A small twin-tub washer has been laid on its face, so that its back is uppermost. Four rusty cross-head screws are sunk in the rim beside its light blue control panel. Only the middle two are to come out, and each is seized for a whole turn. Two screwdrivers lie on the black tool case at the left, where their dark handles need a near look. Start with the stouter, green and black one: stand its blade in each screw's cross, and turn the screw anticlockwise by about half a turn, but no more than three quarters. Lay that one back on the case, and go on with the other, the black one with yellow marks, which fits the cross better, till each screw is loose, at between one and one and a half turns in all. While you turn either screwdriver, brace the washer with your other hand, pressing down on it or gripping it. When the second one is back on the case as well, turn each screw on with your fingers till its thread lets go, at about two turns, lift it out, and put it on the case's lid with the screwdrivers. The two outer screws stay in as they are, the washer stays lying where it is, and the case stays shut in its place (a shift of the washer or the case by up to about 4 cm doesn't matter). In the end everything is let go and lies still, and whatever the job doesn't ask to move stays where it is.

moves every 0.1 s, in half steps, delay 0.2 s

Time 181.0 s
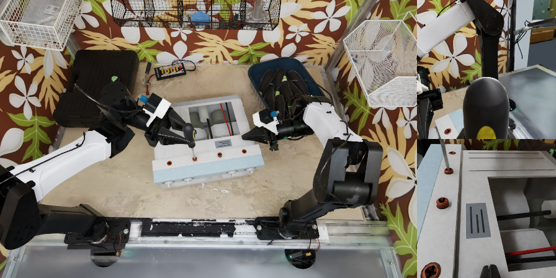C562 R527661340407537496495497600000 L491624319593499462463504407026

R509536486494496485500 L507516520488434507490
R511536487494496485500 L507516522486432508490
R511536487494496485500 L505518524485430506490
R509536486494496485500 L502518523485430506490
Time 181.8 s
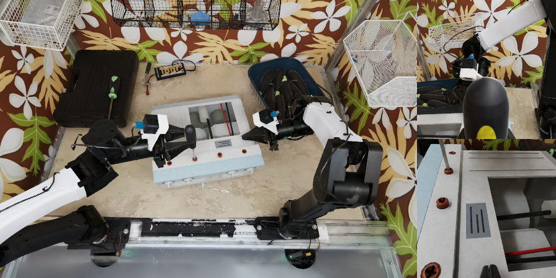C562 R527661340407537496495497600000 L492624320597498524524505403026

R511536487494496485500 L490518527487426502490
R511536487494496485500 L487516527488426501490
R511536487494496485500 L483512527489426498490
R509536486494496485500 L482510526489424498490
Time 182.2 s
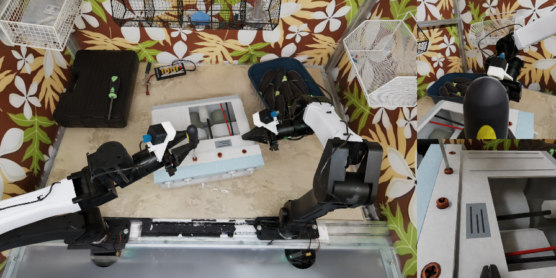C562 R527661340407537496495497600000 L493624320584498554554504416026

R509536486494496485500 L482510526489424498490
R511536487494496485500 L481508524492422499490
R511536487494496485500 L477508522493422498490
R509536486494496485500 L475508521495422496490
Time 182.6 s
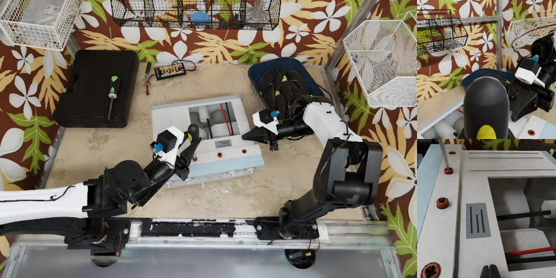C562 R527661340407537496495497600000 L493624321562499579579504438026

R509536486494496485500 L473508517496422495490
R509536486494496485500 L473506515496422495490
R511536487494496485500 L474506512496424495490
R509536486494496485500 L477510509498446497490
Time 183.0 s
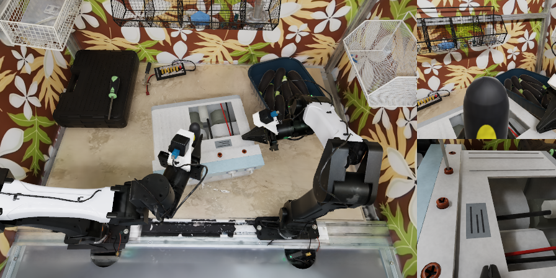C562 R527661340407537496495497600000 L493624322531499595595504469026

R509536486494496485500 L478510507499466496490
R511536487494496485500 L484504505498492497490
R511536487494496485500 L494500505498512501490
R509536486494496485500 L498482504498518501490
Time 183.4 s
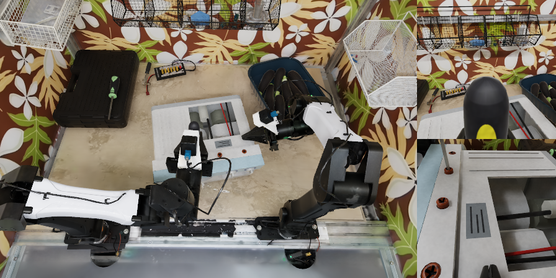C562 R527661340407537496495497600000 L492624323509499600600501491026

R509536486494496485500 L500464503500518503490
R511536487494496485500 L498448504500510503490
R509536486494496485500 L495432504
R511536487494496485500 L490422503499516496490
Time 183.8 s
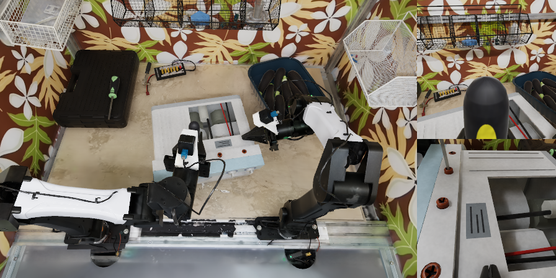C562 R527661340407537496495497600000 L492624323517500599598503483026

R511536487494496485500 L485420503500530490490
R509536486494496485500 L487428502499558488490
R509536486494496485500 L497438500497580485490
R511536487494496485500 L510458493497598490490
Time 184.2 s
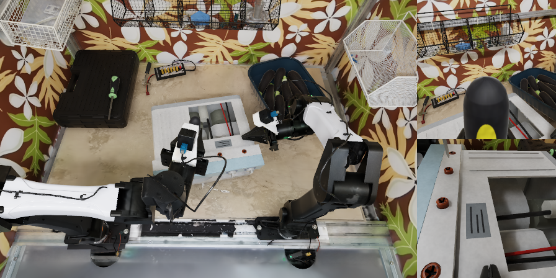C562 R527661340407537496495497600000 L492618323526502597596508474026

R511536487494496485500 L524474482497610492490
R509536486494496485500 L535482470498618494490
R511536487494496485500 L541480455497624492490
R511536487494496485500 L540472443497630490490
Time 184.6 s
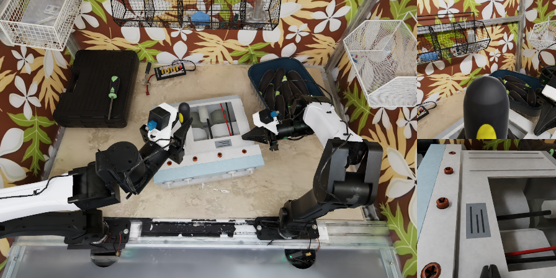C562 R527661340407537496495497600000 L487614328559503581581505441026

R509536486494496485500 L536462434498634487490
R511536487494496485500 L531452430499640486490
R511536487494496485500 L524442428503642483490
R509536486494496485500 L514424425508638477490
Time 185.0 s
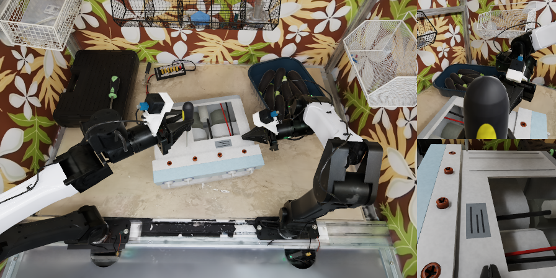C562 R527661340407537496495497600000 L490619330588511546546499411026

R511536487494496485500 L503410423514632472490
R511536487494496485500 L494416425520610473490
R511536487494496485500 L488430427522586476490
R509536486494496485500 L482444439523562481490
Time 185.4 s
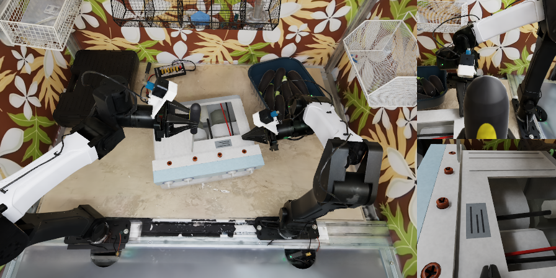C562 R527661340407537496495497600000 L494621329599508493494486401026

R511536487494496485500 L484456457521546482490
R509536486494496485500 L485468473521532485490
R509536486494496485500 L488480484519522486490
R511536487494496485500 L488492487519514489490
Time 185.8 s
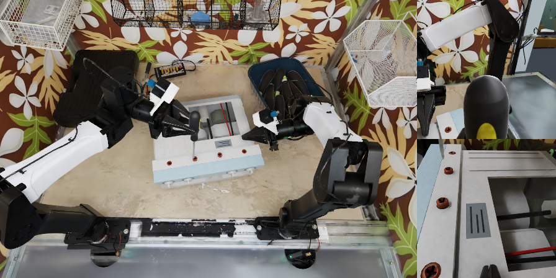C562 R527661340407537496495497600000 L494619323593502464464488407026

R511536487494496485500 L490502490516508491490
R509536486494496485500 L492496493514506492490
R511536487494496485500 L493486498513504491490
R509536486494496485500 L494478499515502489490
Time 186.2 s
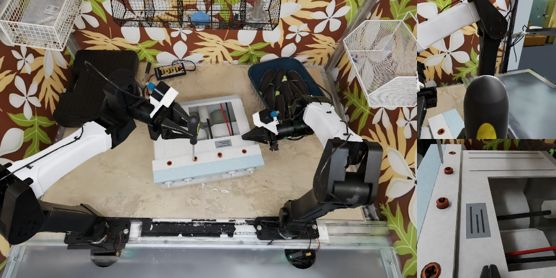C562 R527661340407537496495497600000 L493622321591501458458490410026

R509536486494496485500 L494476499513502491490
R511536487494496485500 L494474499514502492490
R511536487494496485500 L494474499512502493490
R511536487494496485500 L496476498511502495490
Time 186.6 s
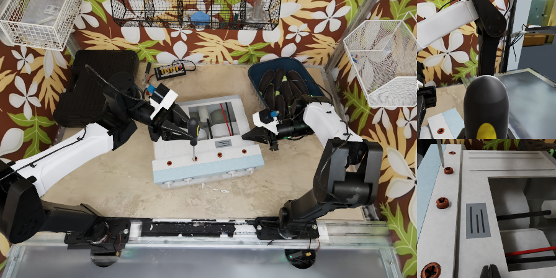C562 R527661340407537496495497600000 L493623321590501457457492410026

R509536486494496485500 L497478500509500496490
R511536487494496485500 L499484498506500495490
R511536487494496485500 L499492498
R511536487494496485500 L499496498
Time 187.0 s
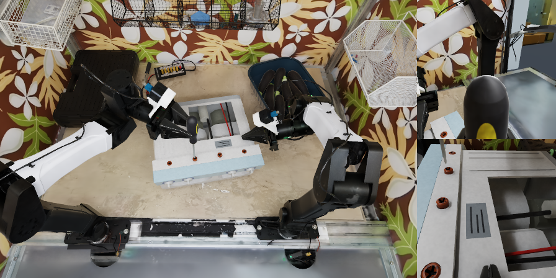C562 R527661340407537496495497600000 L492621321590500456457496410026

R509536486494496485500
R509536486495496484500
R509536486494496485500
R511536487494496485500
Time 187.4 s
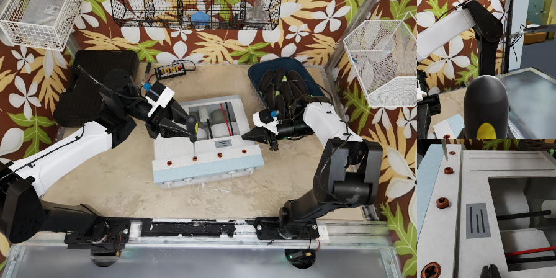C562 R527661340407537496495497600000 L492619321590500456456499410026

R511536487494496485500 L499504498
R509536486494496485500 L499504498
R509536486494496485500
R511536487494496485500
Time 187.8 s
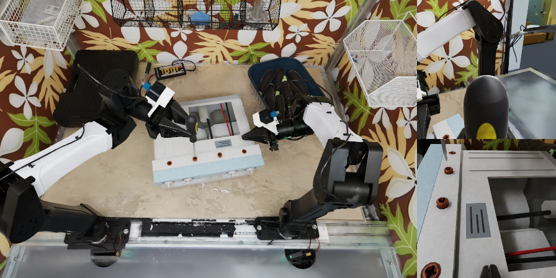C562 R527661340407537496495497600000 L492619321590500456456498410026

R511536487494496485500
R509536486494496485500
R511536487494496485500 L502502499500496500490
R511536487494496485500 L504506499500490500490
R509536486494496485500 L504510499500492500490
R511536487494496485500 L504512502
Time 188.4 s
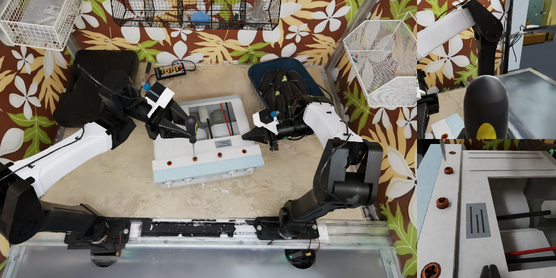C562 R527661340407537496495497600000 L492620321590500457457498410026

R511536487494496485500 L505514504501500502490
R511536487494496485500 L505516504
R509536486494496485500 L504516502500504500490
R509536486494496485500 L504518502500506500490
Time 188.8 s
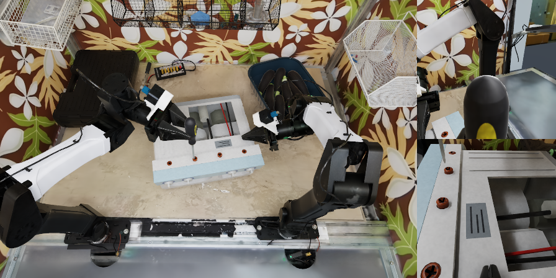C562 R527661340407537496495497600000 L492621320591500459459498409026

R511536487494496485500 L506524501500508500490
R511536487494496485500 L504528499498510501490
R509536486494496485500 L504528499497510502490
R511536487494496485500 L503526498497510502490
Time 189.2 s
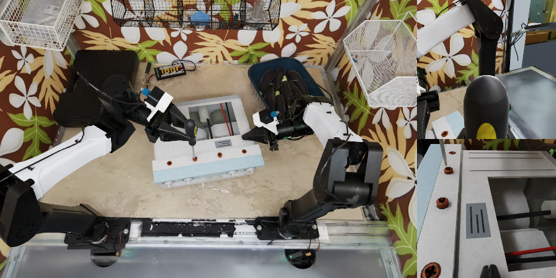C562 R527661340407537496495497600000 L492622320590500457457499410026

R511536487494496485500 L503522498497508502490
R509536486494496485500 L504522499495506504490
R509536486494496485500 L504522502494504505490
R511536487494496485500 L505522504492504506490
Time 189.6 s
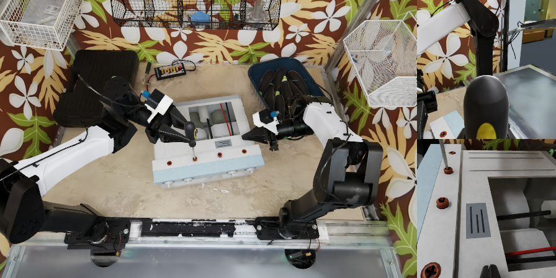C562 R527661340407537496495497600000 L491623319589500455455502411026

R511536487494496485500 L505522504492504506490
R509536486494496485500 L505522504492504506490
R509536486494496485500 L505520504492504506490
R511536487494496485500 L505520504492504506490
R511536487494496485500 L505520504490502507490
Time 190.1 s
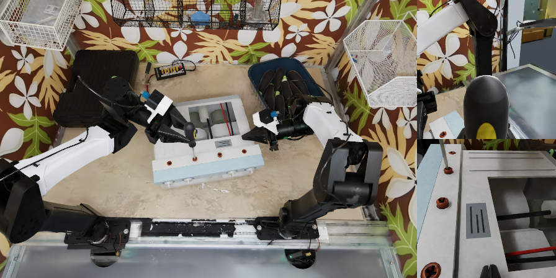C562 R527661340407537496495497600000 L491623319589500454454503411026

R509536486494496485500 L510510510489490505490
R511536487494496485500 L512498516491478504490
R511536487494496485500 L508502514491474504490
R509536486494496485500 L505506511492474503490
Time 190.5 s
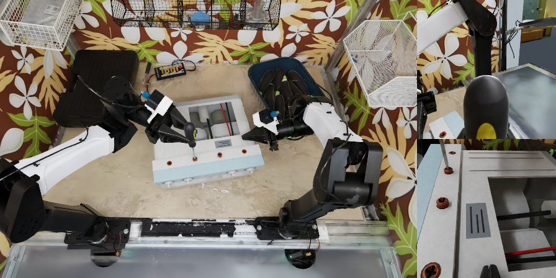C562 R527661340407537496495497600000 L492623320589500455455502411026

R511536487494496485500 L502510503497488502490
R511536487494496485500 L502512499498500501490
R511536487494496485500 L500514497498508501490
R511536487494496485500 L501516494498510501490
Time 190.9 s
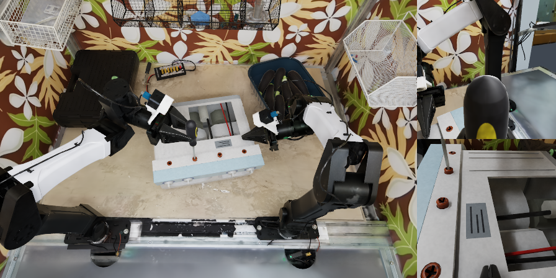C562 R527661340407537496495497600000 L492624321593500463463499407026

R511536487494496485500 L500516497497508502490
R509536486494496485500 L503516500495506504490
R509536486494496485500 L504516502494502505490
R511536487494496485500 L504516502492502506490
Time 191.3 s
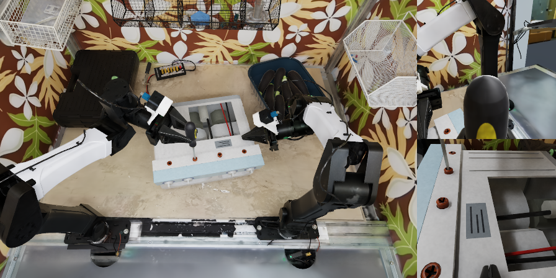C562 R527661340407537496495497600000 L492624320591500459459502409026

R511536487494496485500 L504516502492502506490
R509536486494496485500 L505516504494500505490
R509536486494496485500 L505516504492500503490
R511536487494496485500 L504516505491500504490
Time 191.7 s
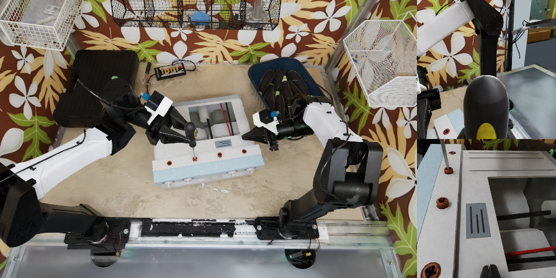C562 R527661340407537496495497600000 L492624320591500458458502409026

R511536487494496485500 L502518506491494504490
R509536486494496485500 L499518508494488505490
R509536486494496485500 L498518507494478505490
R511536487494496485500 L500516507494470505490
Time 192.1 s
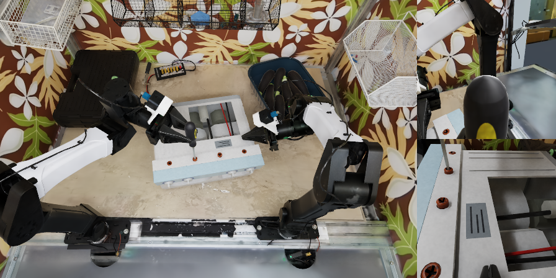C562 R527661340407537496495497600000 L492624320591500458458502409026

R511536487494496485500 L503516508492456503490
R511536487494496485500 L505516511491446504490
R509536486494496485500 L505514514491436504490
R509536486494496485500 L504514519489432505490
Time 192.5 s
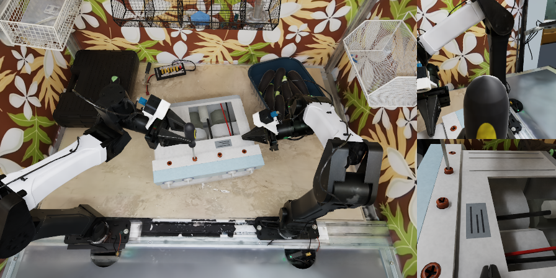C562 R527661340407537496495497600000 L491624320596499471471504404026

R511536487494496485500 L504516522488430504490
R511536487494496485500 L502516523488430504490
R511536487494496485500 L499514526488430504490
R509536486494496485500 L497514527488430504490
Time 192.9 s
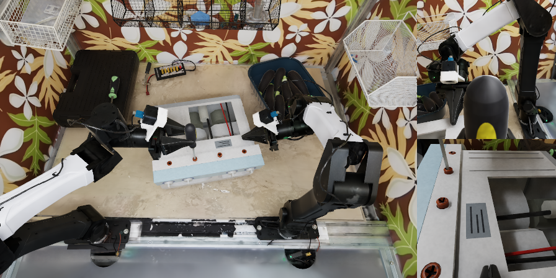C562 R527661340407537496495497600000 L492624320600498502502503400026

R509536486494496485500 L496514525490430503490
R511536487494496485500 L493514525491428502490
R511536487494496485500 L490514527491428502490
R511536487494496485500 L487514527491426502490
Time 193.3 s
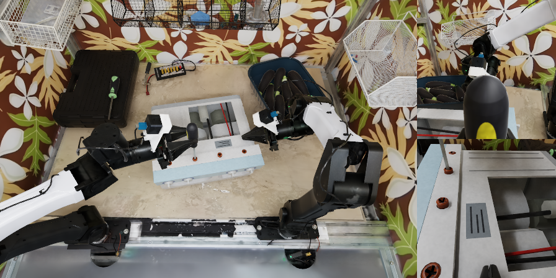C562 R527661340407537496495497600000 L493624321594499533533503406026

R509536486494496485500 L485512526493446500490
R511536487494496485500 L482506523493464498490
R511536487494496485500 L485500521493490498490
R509536486494496485500 L492494513494510499490
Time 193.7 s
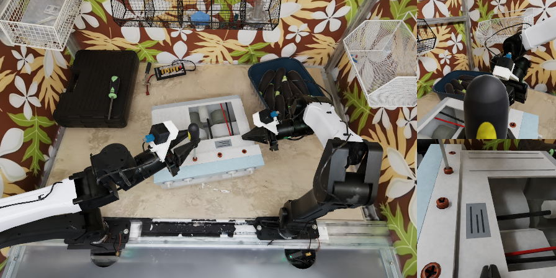C562 R527661340407537496495497600000 L493624321582499557557503418026

R511536487494496485500 L495478511496516501490
R511536487494496485500 L499464506497516502490
R511536487494496485500 L500448503500510503490
R509536486494496485500 L496432501
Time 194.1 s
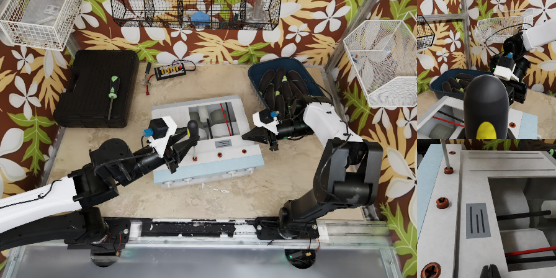C562 R527661340407537496495497600000 L493624323584502554554500416026

R509536486494496485500 L492434499505500494490
R511536487494496485500 L486434498507498490490
R509536486494496485500 L486442498508498487490
R509536486494496485500 L486440498509498486490
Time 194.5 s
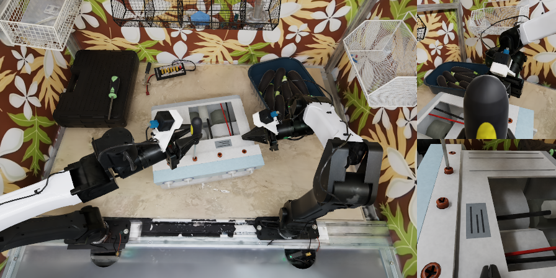C562 R527661340407537496495497600000 L494623323586509551551500414026

R511536487494496485500 L486440498509498486490
R509536486494496485500 L486440498509498486490
R511536487494496485500 L487444499509498486490
R511536487494496485500 L490450500509498486490
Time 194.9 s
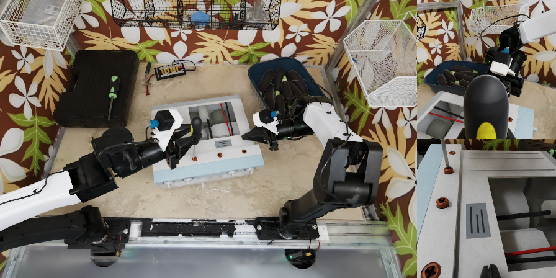C562 R527661340407537496495497600000 L494622323586509551551500414026

R509536486494496485500 L496468501507498490490
R511536487494496485500 L498480501504498492490
R511536487494496485500 L501486502504498495490
R509536486494496485500 L501490502
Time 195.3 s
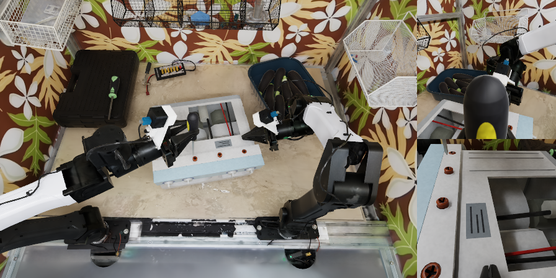C562 R527661340407537496495497600000 L493617323586504551551500414026

R509536486494496485500 L500494500
R511536487494496485500
R511536487494496485500
R511536487494496485500
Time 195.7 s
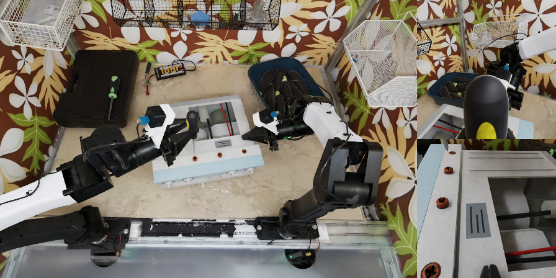C562 R527661340407537496495497600000 L493616323586502552552500414026

R509536486494496485500
R511536487494496485500
R509536486494496485500 L488488538492488509490
R511536487494496485500 L477472574483478515490
R511536487494496485500 L458484615473462525490
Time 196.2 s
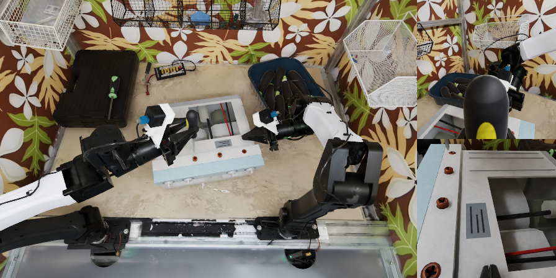C562 R527661340407537496495497600000 L492615324585502552552500415026

R509536486494496485500 L444522633462452533490
R511536487494496485500 L429568634450446539490
R511536487494496485500 L418592632441444541490
R511536487494496485500 L395596614441442538490
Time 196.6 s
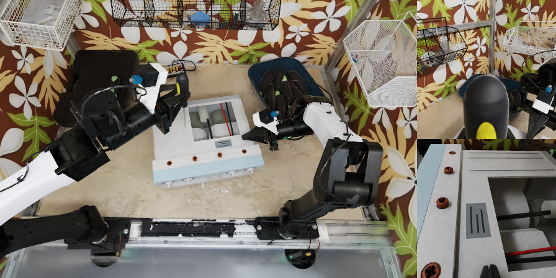C562 R527661340407537496495497600000 L486604342572509569569499428026

R509536486494496485500 L379590599440442534490
R511536487494496485500 L370594580442444533490
R511536487494496485500 L370596573442446533490
R511536487494496485500 L374610568440450534490
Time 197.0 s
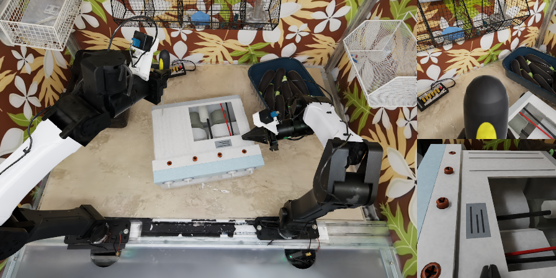C562 R527661340407537496495497600000 L471611363545535582588498452026

R511536487494496485500 L377618563440452534490
R509536486494496485500 L383626556440456534490
R511536487494496485500 L387628548440460534490
R511536487494496485500 L388626537442466533490
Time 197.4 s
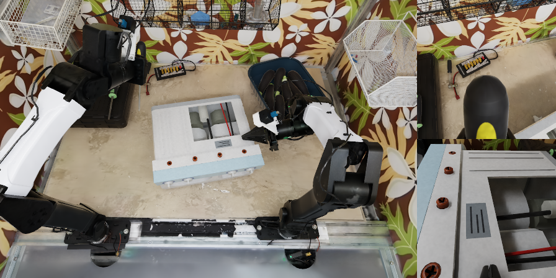C562 R527661340407537496495497600000 L452620378517557580597503477026

R511536487494496485500 L386626527442468530490
R511536487494496485500 L381624513442470530490
R511536487494496485500 L379622504441474528490
R511536487494496485500 L378620493440476527490
